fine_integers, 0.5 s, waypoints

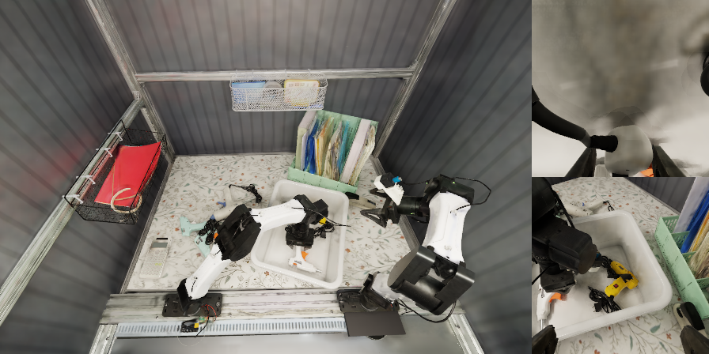R 240 -304 267, 49 69 -53, 82 -58 0, 93. L 191 -85 30, -17 -1 -99, -20 -98 4, 47. Camera -150 33 875, 64 0 -77, -2 -100 -2
23980,-30378,26687,-21486,-11096,-11848,9290,19061,-8499,2983,30905,-3225,-2620,4680

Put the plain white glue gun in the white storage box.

23982,-30373,26701,-21465,-11082,-11869,9289,19502,-7707,20259,29376,-2719,-858,4740
